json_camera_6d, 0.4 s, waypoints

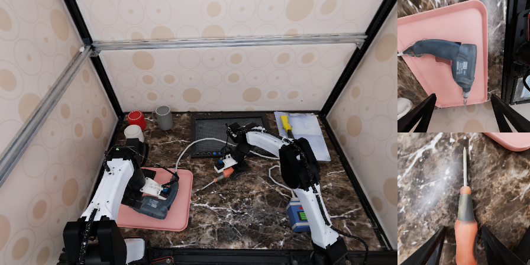R 133 183 971, -35 79 50, -53 -61 58, 64. L -202 227 788, 3 65 76, -27 73 -62, 93. Camera 877, -3 -65 -76
{"right": {"position": [0.133, 0.183, 0.971], "rotation": [-0.769, 0.065, -0.636, -0.535, -0.611, 0.584], "gripper": 0.064}, "left": {"position": [-0.202, 0.227, 0.788], "rotation": [0.963, 0.182, -0.199, -0.268, 0.734, -0.624], "gripper": 0.093}}

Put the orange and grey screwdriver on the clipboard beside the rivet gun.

{"right": {"position": [0.127, 0.180, 0.967], "rotation": [-0.765, 0.074, -0.640, -0.538, -0.619, 0.572], "gripper": 0.000}, "left": {"position": [-0.202, 0.227, 0.788], "rotation": [0.963, 0.182, -0.199, -0.268, 0.736, -0.622], "gripper": 0.094}}
